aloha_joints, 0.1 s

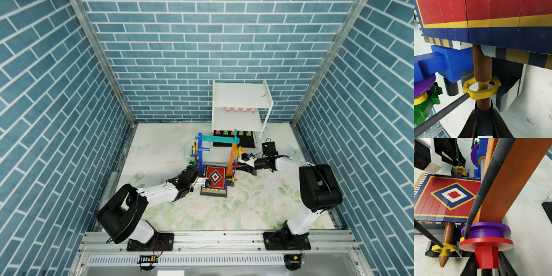R joints 8 100 53 -14 -55 -66, 338 -119 84, 16 85 -50, 98 -10 15, 24. L joints -39 85 34 -2 -21 64, 300 141 39, 66 -7 -75, -75 7 -66, 18. Camera -122 58 892, 63 -1 -78, -1 -100 0
[-0.672, 1.485, 0.595, -0.041, -0.364, 1.119, 0.19, 0.134, 1.749, 0.923, -0.238, -0.965, -1.156, 0.26]

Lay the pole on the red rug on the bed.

[-0.672, 1.484, 0.595, -0.041, -0.369, 1.121, 0.36, 0.134, 1.749, 0.923, -0.238, -0.965, -1.156, 0.00]
